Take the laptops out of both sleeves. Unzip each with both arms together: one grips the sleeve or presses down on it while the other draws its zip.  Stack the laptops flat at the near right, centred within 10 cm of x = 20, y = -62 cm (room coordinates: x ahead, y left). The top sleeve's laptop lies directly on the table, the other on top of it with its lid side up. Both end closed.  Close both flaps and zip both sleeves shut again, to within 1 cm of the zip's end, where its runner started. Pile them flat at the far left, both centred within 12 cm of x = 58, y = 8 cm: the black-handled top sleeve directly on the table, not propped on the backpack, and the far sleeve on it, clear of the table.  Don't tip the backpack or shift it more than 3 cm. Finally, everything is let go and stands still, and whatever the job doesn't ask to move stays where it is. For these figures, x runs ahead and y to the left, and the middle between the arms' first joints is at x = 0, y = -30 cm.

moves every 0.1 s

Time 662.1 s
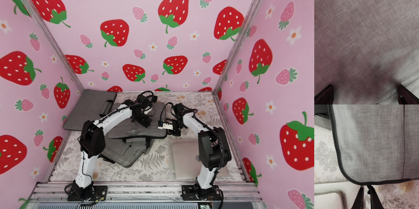C551 R514706351460592504511500599013 L472703371514597520583500444089

R499500498 L495513494496500504500
L495513494496500504500
L495513493495500504500
L495513494495500504500
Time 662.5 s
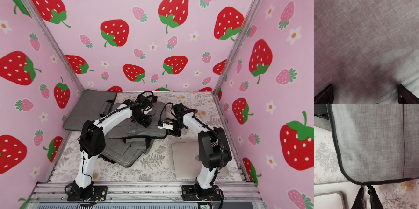C551 R514706350460591504512501599013 L472703371514597520583500444089

L495513494496500504500
L495512494496501504500
R500500499500495501500 L495512493496500504500
R501500500500490501500 L495512491496500504500
R500499497500497501500 L495512491495500504500
R499499496500505501500 L495512491495500504500
R499500494500513501500 L495512492495500504500
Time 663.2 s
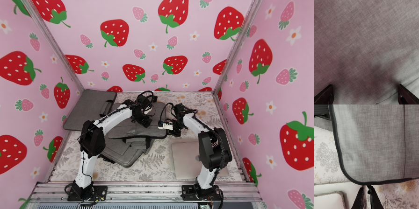C551 R514706349459591505514501599013 L472703371514597520583500444089

R499499492500520500500 L496512492496500504500
R499499495500524500500 L496511493496500504500
R500500499500527499500 L496511492496500504500
R500500501500529499500 L495512492496500504500
